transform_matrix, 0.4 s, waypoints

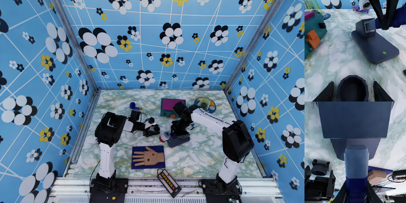R 264 -63 84, -15 36 -92, -93 -38 1, 25. L 336 41 28, 0 -94 -35, -100 0 1, 61. Camera -119 67 883, 64 0 -77, 1 -100 0
right matrix: 0.346 -0.926 -0.151 0.264 -0.855 -0.378 0.356 -0.063 -0.386 0.006 -0.922 0.084; gripper: 0.025
left matrix: 0.007 -1.000 0.001 0.336 -0.349 -0.003 -0.937 0.041 0.937 0.006 -0.349 0.028; gripper: 0.061

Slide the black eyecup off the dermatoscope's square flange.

right matrix: 0.346 -0.926 -0.152 0.269 -0.858 -0.378 0.347 -0.072 -0.379 0.010 -0.925 0.075; gripper: 0.000
left gripper: 0.062
